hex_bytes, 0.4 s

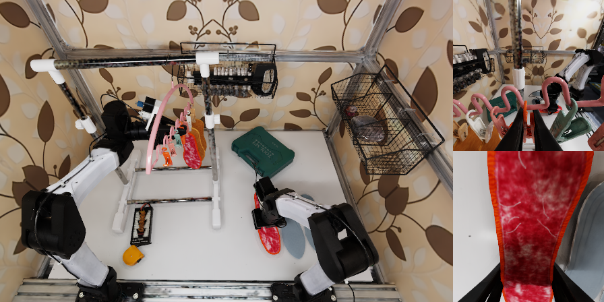R 145 870 365, -3 99 15, 99 1 16, 63. L -136 512 504, 100 0 4, 4 -1 -100, 14. Camera 887, 0 77 64, 100 0 0

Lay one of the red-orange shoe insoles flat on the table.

7FD7FA8038077FB7FF5D6800800800800800800EB0
